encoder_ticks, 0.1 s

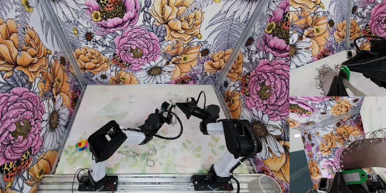R joints 2 100 36 78 -63 120, 363 -139 222, 40 91 10, -22 20 -95, 1. L joints -53 109 54 58 -12 0, 351 -98 213, 77 -64 4, -64 -77 0, 2. Camera -138 58 886, 65 0 -76, 0 -100 0
2071,3185,2455,2931,1331,3411,1,1449,3290,2662,2707,1906,2054,2

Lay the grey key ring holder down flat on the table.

2071,3183,2458,2930,1324,3409,0,1450,3311,2657,2773,1902,2060,0
